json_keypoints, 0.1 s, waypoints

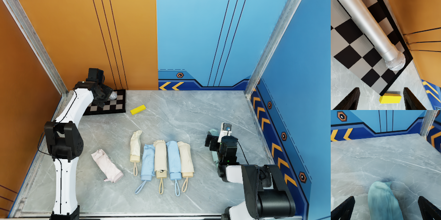R 384 -317 85, 92 -10 -38, -12 -99 -4, 95. L 593 263 124, 55 -1 -84, 73 -49 48, 64. Camera -102 -41 889, 62 -1 -78, -1 -100 1
{"right": {"points": [273.9, -305.5, 131.0, 391.1, -260.2, 86.9, 377.0, -374.7, 82.8]}, "left": {"points": [527.4, 263.9, 224.2, 623.6, 242.8, 143.9, 562.1, 283.7, 103.5]}}

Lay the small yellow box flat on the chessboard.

{"right": {"points": [274.0, -305.5, 131.2, 391.2, -260.2, 87.2, 377.1, -374.7, 83.0]}, "left": {"points": [518.6, 225.3, 227.2, 588.1, 177.6, 131.9, 574.0, 259.7, 117.9]}}
